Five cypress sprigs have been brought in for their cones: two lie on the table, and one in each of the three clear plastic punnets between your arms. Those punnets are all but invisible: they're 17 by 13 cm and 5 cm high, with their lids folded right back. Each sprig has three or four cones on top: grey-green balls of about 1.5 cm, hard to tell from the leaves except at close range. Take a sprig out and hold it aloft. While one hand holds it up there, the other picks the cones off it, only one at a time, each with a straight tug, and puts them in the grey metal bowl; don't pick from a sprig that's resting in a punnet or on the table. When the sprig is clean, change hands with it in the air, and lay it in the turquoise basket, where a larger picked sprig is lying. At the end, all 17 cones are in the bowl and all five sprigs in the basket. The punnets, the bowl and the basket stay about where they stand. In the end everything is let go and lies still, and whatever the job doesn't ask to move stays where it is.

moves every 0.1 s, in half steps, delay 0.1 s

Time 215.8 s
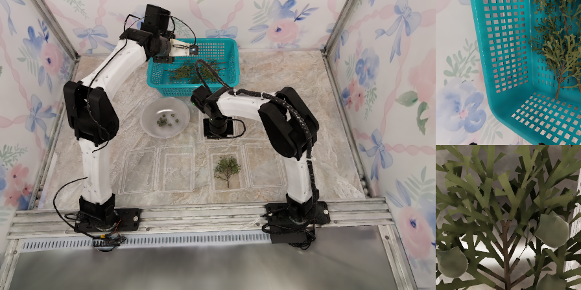C562 R501709366500599511600499506009 L458663434506570571491571430042

R500500500500500500495
R500500500500500500495
R500500500500500500495
R499480504
R497460508
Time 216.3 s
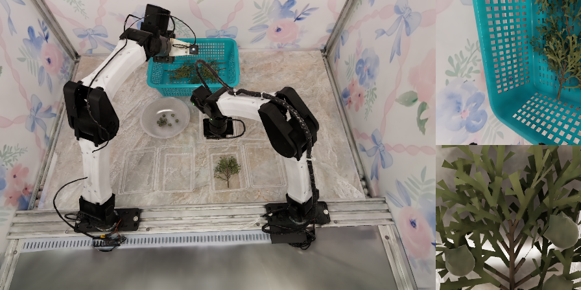C562 R501709366500599511600499506007 L458663434507570571491572431042

R495432509
R497412510
R501402506
R508420499
R511416496
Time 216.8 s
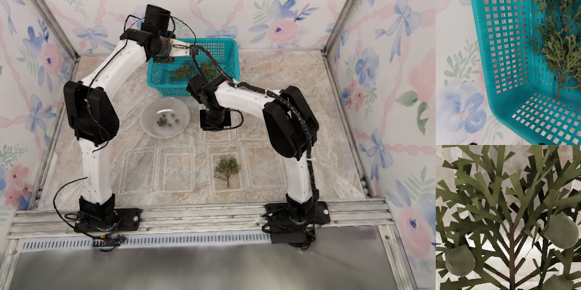C562 R498698369499599512600500506007 L458663434506570571491571431042

R516408492500498497495
R512388497504496498495
R511404499506496499495
R516424492513486490495
R517442488520476480495
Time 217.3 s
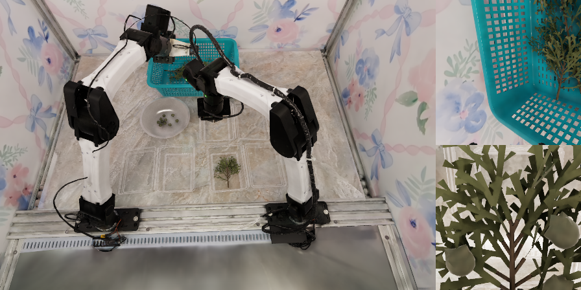C562 R498685370501599513600498507006 L458663434506570571491571431042

R514448488527466475495 L502496491498494496500
R509446495534462476495 L505496481496490492500
R513446503537462476495 L508492458491478483500
R517452508540462475495 L510484439490466474500
R514456511540462475495 L506466424489458469500
